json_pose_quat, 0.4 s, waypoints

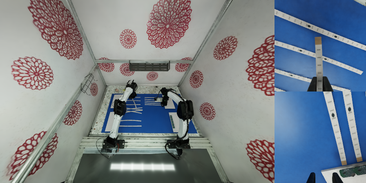R 391 -227 60, -4 0 -100, 93 -35 -4, 23. L 485 149 76, 16 3 -99, 37 -93 3, 8. Camera -94 83 881, 65 0 -76, 0 -100 0
{"right": {"position": [0.391, -0.227, 0.060], "rotation": [0.011, -0.823, -0.568, 0.019], "gripper": 0.023}, "left": {"position": [0.485, 0.149, 0.076], "rotation": [0.001, 0.979, 0.187, 0.082], "gripper": 0.008}}

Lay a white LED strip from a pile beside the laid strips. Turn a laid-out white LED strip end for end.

{"right": {"position": [0.351, -0.351, 0.072], "rotation": [-0.001, -0.957, -0.291, 0.003]}, "left": {"position": [0.467, 0.197, 0.075], "rotation": [-0.097, 0.777, 0.596, 0.177], "gripper": 0.005}}
